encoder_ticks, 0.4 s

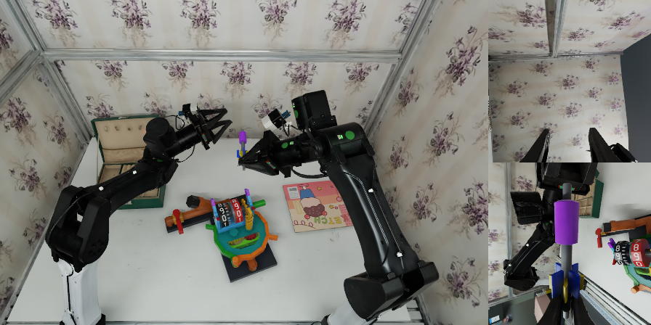R joints 18 94 116 -73 -44 36, 304 -75 377, 21 81 -55, 11 -58 -81, 8. L joints -23 118 90 44 37 -101, 500 -17 339, 47 -85 21, -8 20 98, 38. Camera -113 -62 867, 65 -1 -76, 0 -100 2
2254,3123,3367,1222,1549,2454,8,1786,3395,3070,2548,2472,900,38

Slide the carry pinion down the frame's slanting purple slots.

2199,3165,3239,1581,1437,2622,0,1787,3399,3067,2552,2472,902,38
